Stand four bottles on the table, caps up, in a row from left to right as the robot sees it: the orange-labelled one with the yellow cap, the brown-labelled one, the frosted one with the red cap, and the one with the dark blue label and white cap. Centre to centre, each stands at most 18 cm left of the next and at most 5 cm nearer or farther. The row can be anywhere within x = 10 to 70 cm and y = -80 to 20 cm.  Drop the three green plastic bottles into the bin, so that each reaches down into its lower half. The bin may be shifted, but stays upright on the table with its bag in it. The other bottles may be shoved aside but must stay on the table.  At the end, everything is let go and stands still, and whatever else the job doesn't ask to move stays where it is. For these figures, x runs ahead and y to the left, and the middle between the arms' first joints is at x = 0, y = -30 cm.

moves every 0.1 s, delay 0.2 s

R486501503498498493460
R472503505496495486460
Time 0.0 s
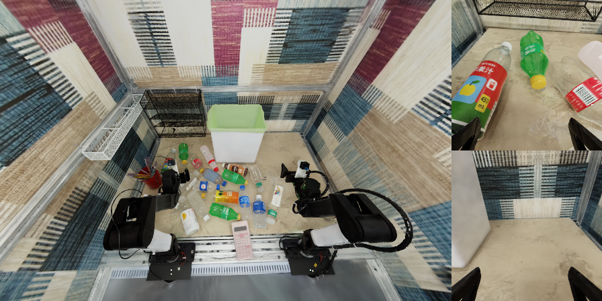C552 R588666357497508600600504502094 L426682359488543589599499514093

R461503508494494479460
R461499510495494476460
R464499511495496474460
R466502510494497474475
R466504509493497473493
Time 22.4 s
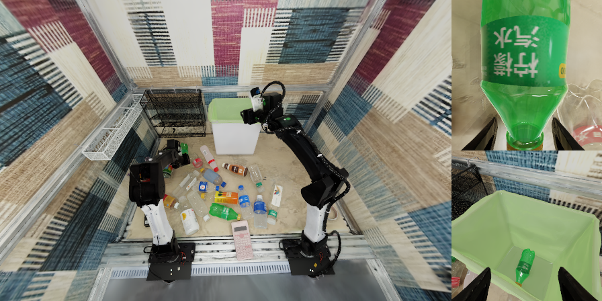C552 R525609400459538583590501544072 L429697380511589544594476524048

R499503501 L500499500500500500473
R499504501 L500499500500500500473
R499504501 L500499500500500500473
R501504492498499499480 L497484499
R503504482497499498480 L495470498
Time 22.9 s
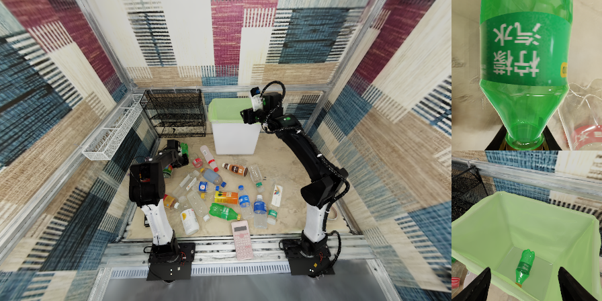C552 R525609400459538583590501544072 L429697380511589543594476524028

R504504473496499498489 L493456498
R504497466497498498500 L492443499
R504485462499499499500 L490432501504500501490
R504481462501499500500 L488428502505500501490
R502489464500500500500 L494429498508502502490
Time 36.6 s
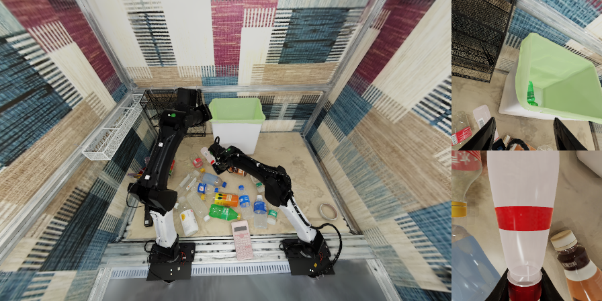C552 R488686360480594526579499561030 L472606390521553582589454506061

R524431509520482488490
R528436509519483486490
R531440509517483485490
R534443509516483484490
R536445510515483483490
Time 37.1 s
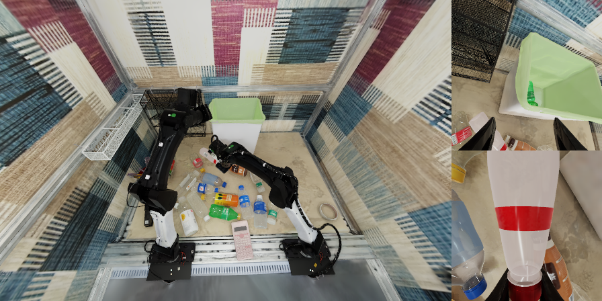C552 R497675360492594534561477576030 L472606390521553582589454506061

R539446511514483483490
R541445514514484483490
R542445514513484482490
R544444516513484482490 L503511493495497498500
R544445516512485481490 L507523487489494495500
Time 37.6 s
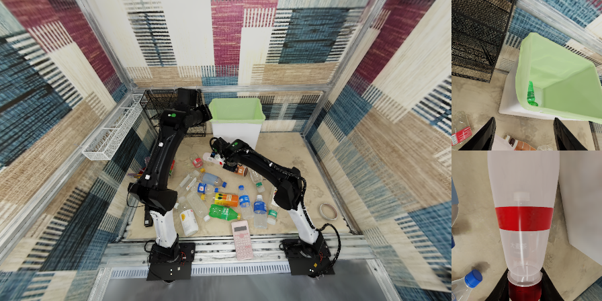C552 R508668359507592539532461586030 L472606390521553582589454506061

R544445515512485481490 L508535482484491493500
R544445515511485481490 L511542476480490491500
R544444515511485480490 L511543474479489491500
R544444515511486480490 L509540473480488490500
R544444515510486479490 L508539474480487490500
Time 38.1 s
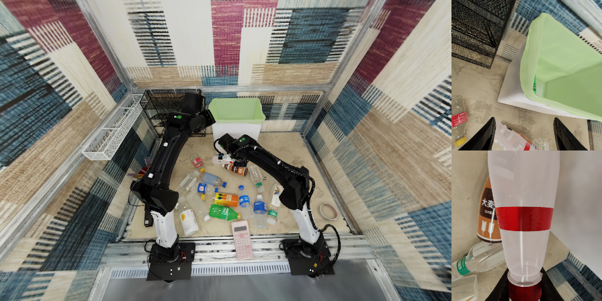C552 R522660363522587545502454589030 L475616388519562576585451518061

R544445514509486478490 L508541474480487490500
R544445514509487478490 L508539476481487490500
R544445514508488477490 L509542477480488491500
R543445513508488477490 L511542479480488491500
R543446513507489476490 L513545480480488490500
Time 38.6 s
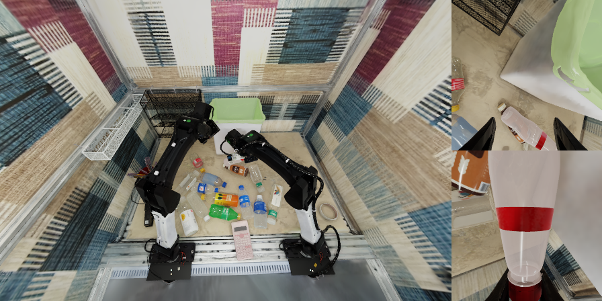C552 R535652367536578551472457586030 L479631382517575564575448540061

R543446512507489475490 L515552482478489491500
R542447512506490475490 L515556482477489491500
R540449511505491474490 L516554483478489491500
R538449511505492474490 L516553481479489491500
R535452511505492474490 L516550482480489491500
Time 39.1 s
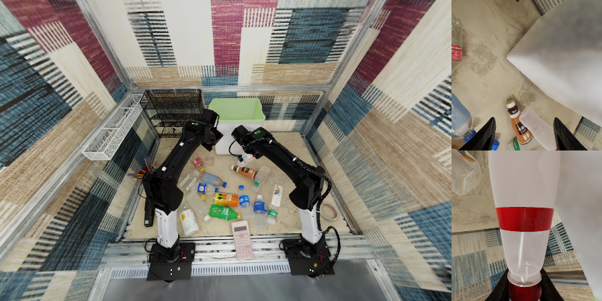C552 R547644371550567556448471580030 L483645378519584551563450559061

R534453510506493474490 L517549484480489491500
R531455509506494475490 L518548485481489491500
R528456509506495475490 L518548484481489491500
R522470507508497481490 L519548482481489492500
R518484505509499487490 L520546481482489492500
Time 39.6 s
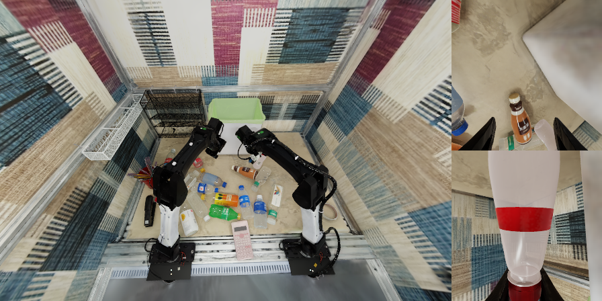C552 R556641375562552558432498573030 L489661376522590537549457576061

R514492503510501494490 L514534483486492495500
R511491504513502499490 L508522485489495497500
R509486504514502501490 L503512488493497498500
R509477504514502502490 L501508489494498499500
R508477504513502503490 L500508489494498500500
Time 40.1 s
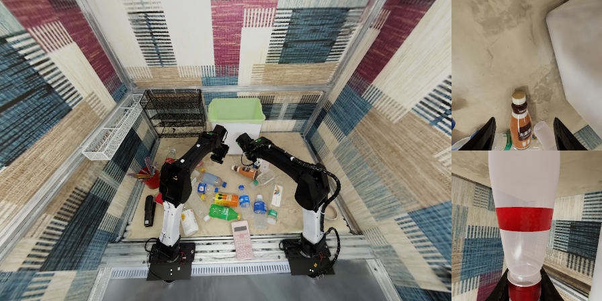C552 R558650376567545559429513570030 L494673373526593527539464585061

R508482504512503503490 L499509488494499500500
R508485503511503503490 L499509488494499501500
R507488503510502503490 L499507489495500501500
R507491503509502503490 L500502493497500501500
R506494503507502504490 L500501496
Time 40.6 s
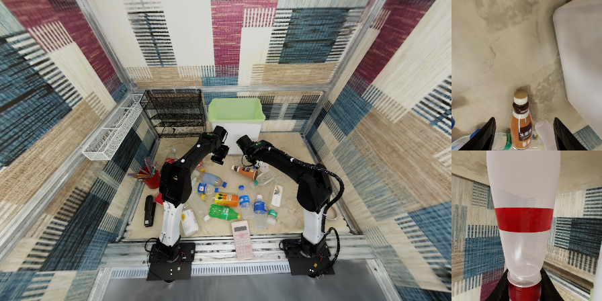C552 R559651376567541562430510570029 L494674372526593525537466586061

R505497503506502504490 L499501497
R505499503505502504490
R505499503505501504490
R504499502505501504490
R504499502504501505490
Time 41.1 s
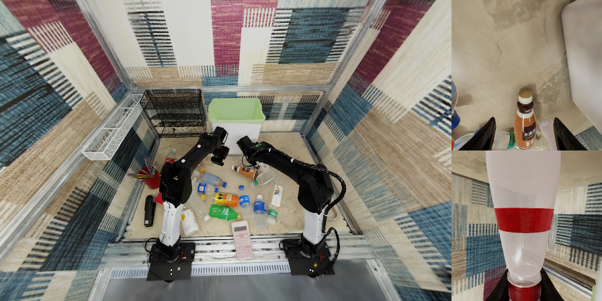C552 R560651376568538562430508571029 L494675370526594523538469587061

R503499503503501505490
R503499502503501505490
R503499502503501505490
R503499502503501504490
R503499503502501504490
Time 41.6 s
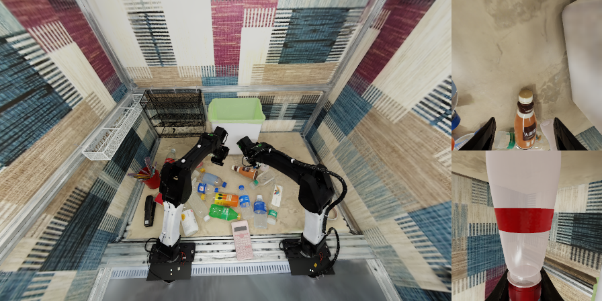C552 R560651376568537563430507572029 L494675370526594522538469587061

R503499503502501504490
R502499502502500504490 L500498501
R500499501501500503490 L500498501
R498499500
R497498500 L500498501
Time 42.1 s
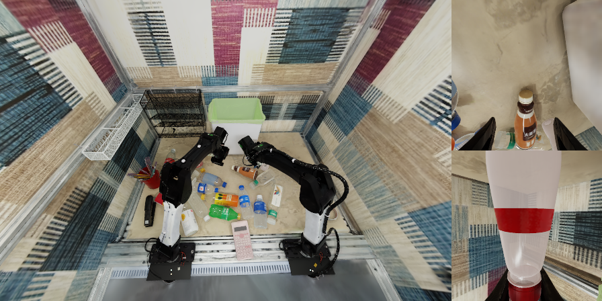C552 R561651376568537563431504572029 L494675370525594522538469587061

R497498500
R497498500
R498499500
R498498501
R499498501
R499498501
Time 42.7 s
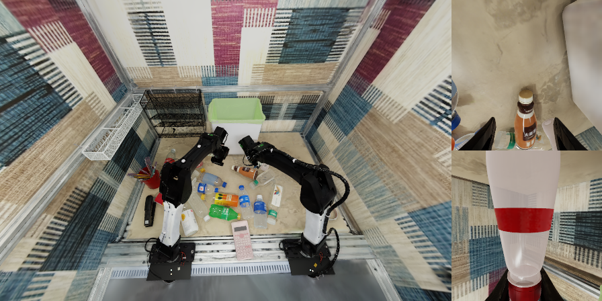C552 R561651376568538563431504573029 L494675370525594522538469587061

hold
hold
hold
hold
R501499500501500499534
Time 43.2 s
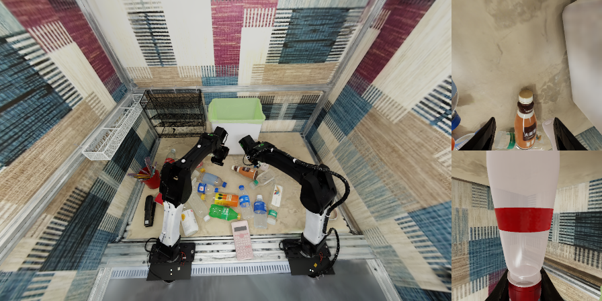C552 R561651376568539563431503572029 L494675370525594522538469587061

R501499500501500499534
R501499500501500499528
R503496499501501496500
R504496498501501496500
R504496498500501496500
R504496498500501496500
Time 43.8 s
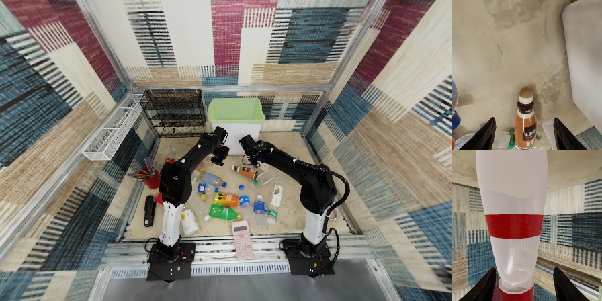C552 R560652377566541563430501572062 L494675370525594522538469587061

R496487491501501496500
R487479483500501497500
R480472477501501500500
R476469474502501502500
R488478469503504508500
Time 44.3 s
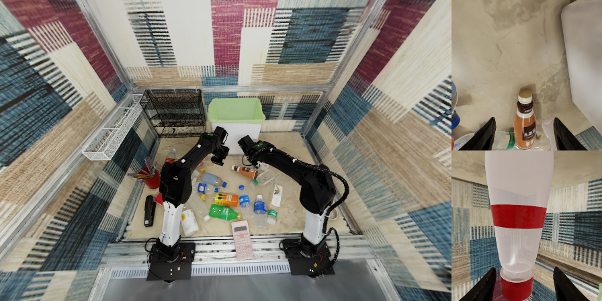C552 R559649375567539563431502572062 L494675370525594523538469587061

R500487467503508514500
R509495466504511518494
R511495466505513523494
R511495466507514525500
R511499466507515526500
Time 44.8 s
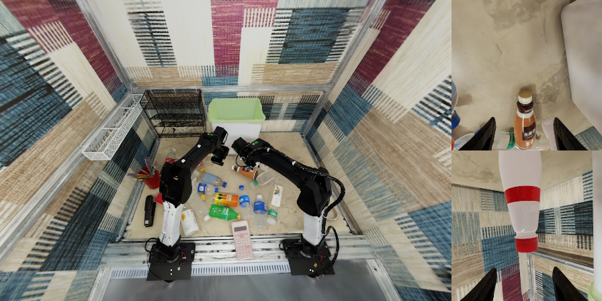C552 R555643366566543561436490576059 L494675370525594523538469587061

R510506467506517525500
R509511468505517525500
R509513470505518525500 L514499495500500499500
R509512470505519525500 L528499489
R509510472506520525500 L540498485499501499500
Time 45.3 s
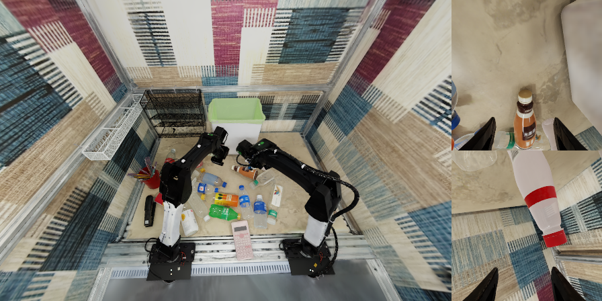C552 R559645356564555553457468585057 L494675370525594523537469587061

R509511472506521525500 L546498484
R510512472505521524500 L537510491
R510512473505522524500 L526529496498497501500
R509512474505522524500 L515551502496497503500
R507512474505522524500 L511561507496497503500
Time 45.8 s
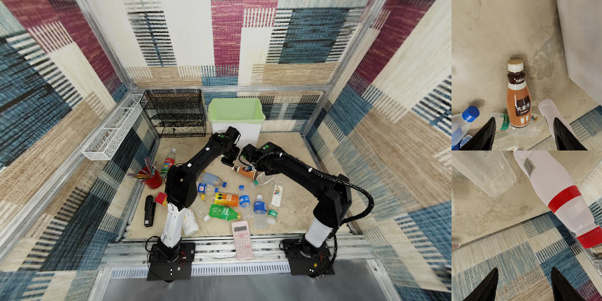C552 R563651348560567544486455588057 L511669365530592525540464585061

R503508481504516519500 L505551507497498503500
R501508482504516519500 L506548506498499502500
R500508484504515518500 L507542505
R501508484503514517500 L507539504
R501507484504515518500 L506541502
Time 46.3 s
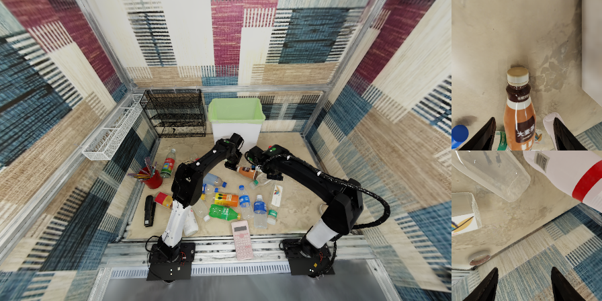C552 R566656341555576535513450586057 L513682367527593524538467586061

R501506484504515518500 L505540501497500502500
R500506484504515517500 L504537501497500502500
R498503488503511514500 L503532499497500501500
R497503490503510513500 L502527498
R498503490502509512500 L502525498
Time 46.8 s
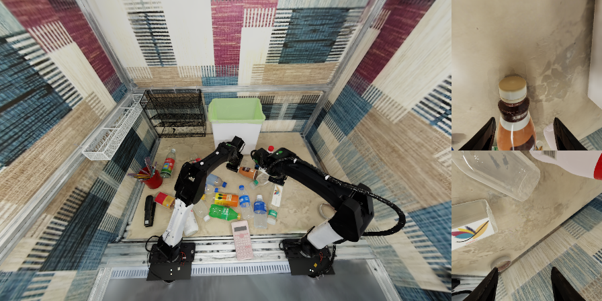C552 R568659336549582530534451580057 L515689369527593525538466586061

R499503490502510513500 L501526497497500502500
R499503489502510513500 L501528496497500502500
R498503489502510513500 L501529496496500502500
R497502491502507511500 L501529496496500502500
R496500494502505509500 L500528495496500502500
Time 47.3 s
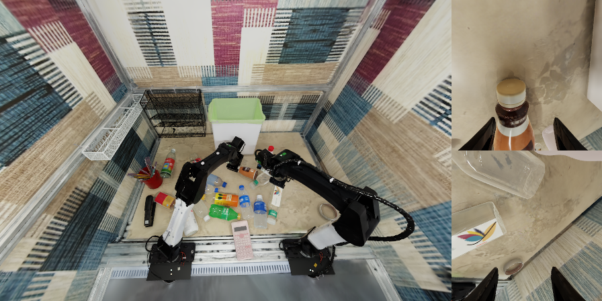C552 R570661333545585527546453575057 L516690370528592526537465586061

R495498496501503507500 L500525495497500502500
R496497497501503506500 L500523495497500502500
R496497497501502506500 L500523495497500502500
R496497497501502505500 L499520495497500502500
R497497497501502505500 L499515497497500502500
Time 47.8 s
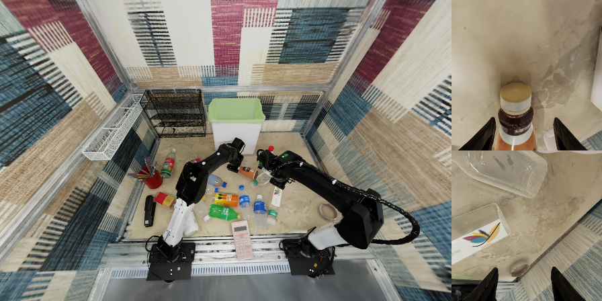C552 R570662332542587526551454573057 L516693370528593525537466586061

R498498498500501503500 L499506499
R499499499
hold
hold
hold
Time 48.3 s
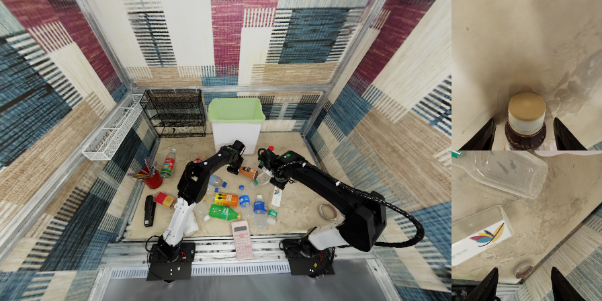C552 R569662331539589526554456572057 L516697369526594523538468587061

hold
hold
hold
L500501499500500500494
L500501500500500500494
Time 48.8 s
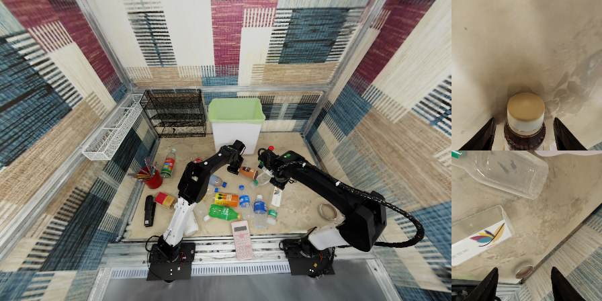C552 R569662331538589526554456572057 L516697369526594523538468587061

L500501500500500500489
L500500500501500500489
L500500500501500500489
L500499500501500499489
L500499500500500499489
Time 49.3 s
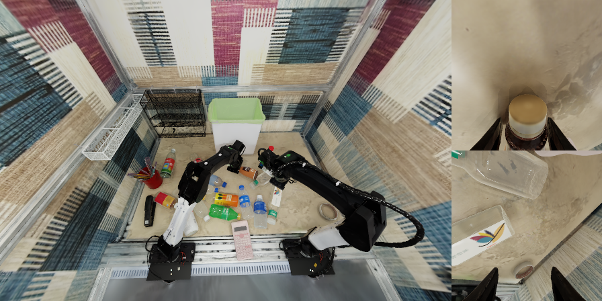C552 R569662331538589526554456572057 L516697369526594522538469587045

L500499499500500500489
L500499499500500500489
L500499499500500500494
L499499499500500500494
R501503496501504503500 L496484496500500500494
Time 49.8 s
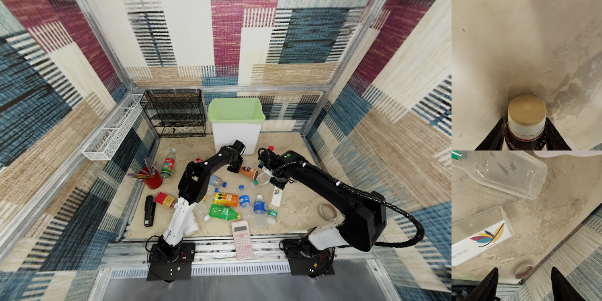C552 R569662331538589526554456571057 L516697369526594523538468587041

R503506493502508506500 L493470494500500500504
R504509489502511509500 L490456491
R503509488501510509500 L490455493
R502510487501510510500 L490444495
R500512487502511511500 L491436497503500497500
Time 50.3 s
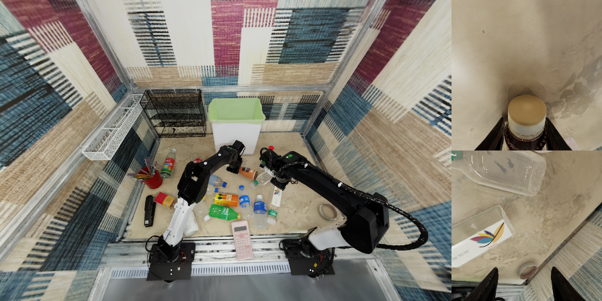C552 R570662330537590525560457567057 L515696367524595520538471588041

R501514485502513512500 L490430497504501497500
R500511488502510511500 L493437499504501497500
R500512487502513513500 L494445501510505499500
R501514484503516516500 L495455503516509502500
R500513486502513513500 L496460504521513505500
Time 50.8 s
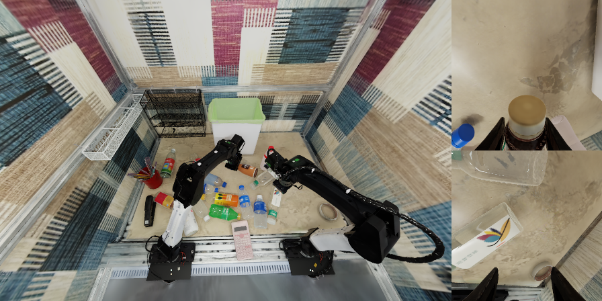C552 R572665326530593523572462558057 L513682364524595521539471587041

R497509491501509509500 L498460508525514506500
R494506497501504506500 L504459512528516506500
R495506498500503504500 L507458515529517506500
R497506497500502503500 L506457518530516506500
R497506497 L506456520531516506500
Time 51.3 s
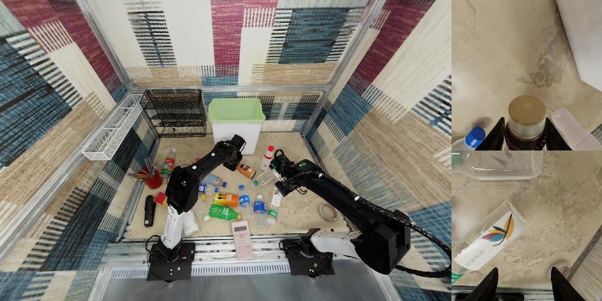C552 R573667323523595522582469548057 L511676363520592534554460574041

R498505497 L507454520532516506500
R499502498 L508452521532516505500
L509450521532516505500
L510449522532516505500
L510448521533516505500
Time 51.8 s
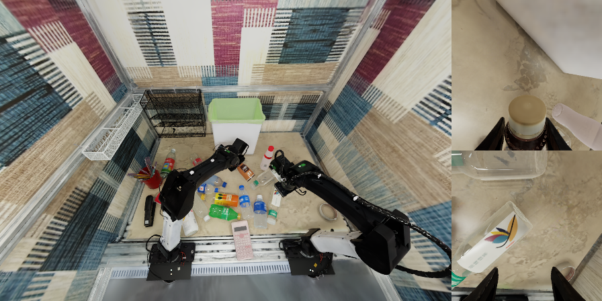C552 R572668323522595521584470546057 L513671366520582554572451549041

L511448520533516505500
L511446520534516505500
L512444520534515505500
L513442520534515504500
L513441519535515504500
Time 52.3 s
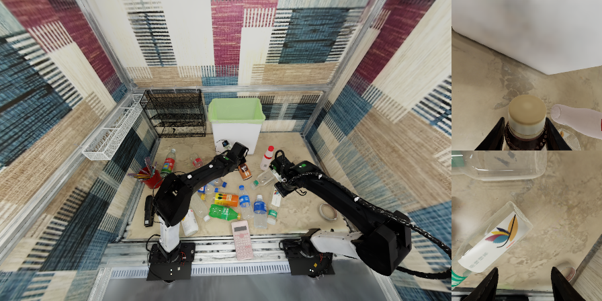C552 R572668323521595522584471546057 L515667370525568569585450519041

L513441518535515504500
L513440517535515504500
L513440516536515503500
L513439515536515503500
L512440513536516503500
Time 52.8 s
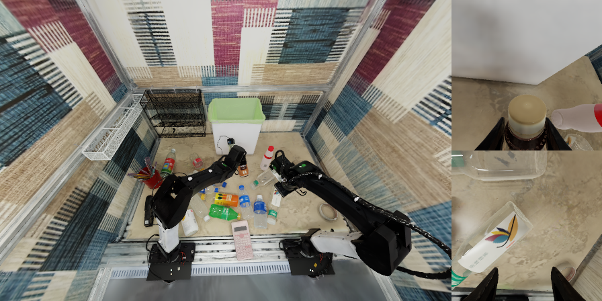C552 R572668323521595522584471546057 L518663374533550580591459488041

L513439513536516502500
L513443512536516502500
L510447512536515502500
L509456512535515503500
L509466510535515505500
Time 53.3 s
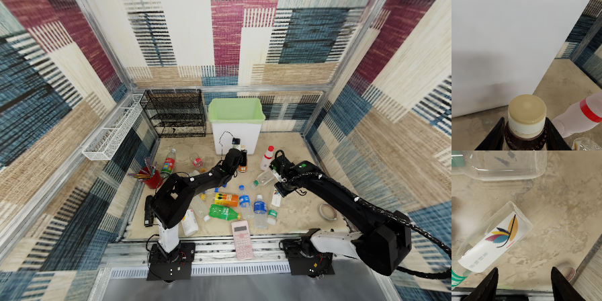C552 R572668323521595522584471546057 L522656376545528585589476460041

L508484507529513504500
L506495505524510502500
L505500503518507499500
L503499503515504497500
L502495503513503495500
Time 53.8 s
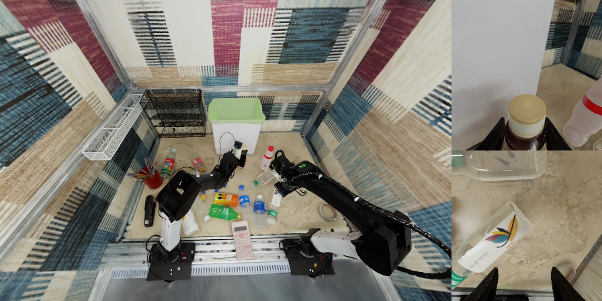C552 R572668323521595522584471546057 L524659378556512582583495444041

L501486504512502495500
L501484504511502495500
L500484505510501495500
L500487505509501495500
L500491504508501496500
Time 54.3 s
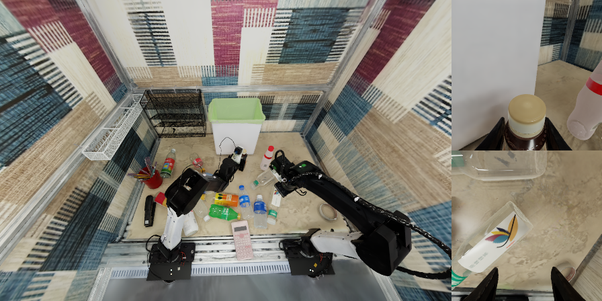C552 R572668323521595522584471546057 L524666377557508581582498442041

L500491504507501496500
L499490504507501497500
L499493504506501497500
L499496504505501498500
L499495504505501498500
